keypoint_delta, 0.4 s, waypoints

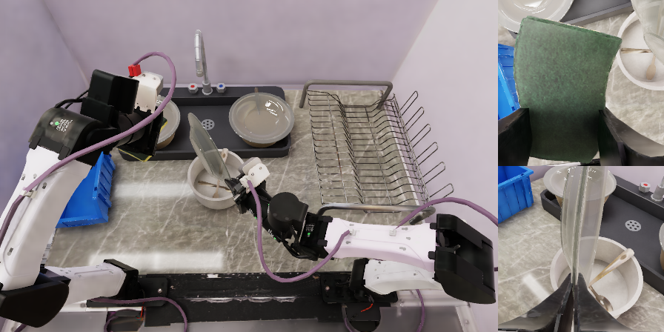R -34 622 334, -69 2 73, 72 -6 69, 4. L -228 539 397, 2 72 69, 96 18 -21, 53. Camera 860, 2 86 52, 100 -2 0

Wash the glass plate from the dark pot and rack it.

R499497496497482494484509484 L554486505479494506520509490
